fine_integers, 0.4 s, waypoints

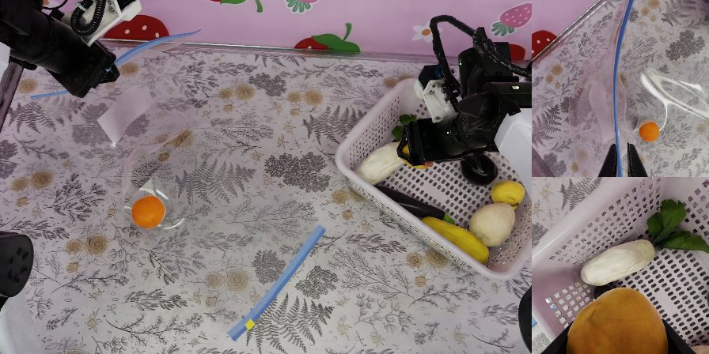R 423 -246 150, 32 22 -92, 27 -95 -13, 61. L 420 229 311, 40 -29 -87, -66 -75 -5, 8. Camera -17 4 839, 48 0 -88, 5 -100 2
42304,-24562,14999,-28927,-3661,-5165,6140,42001,22894,31143,27196,-10465,7440,796

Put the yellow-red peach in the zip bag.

41252,-24643,16303,-29022,-3415,-4750,2020,41976,22888,31119,27103,-10404,7484,0
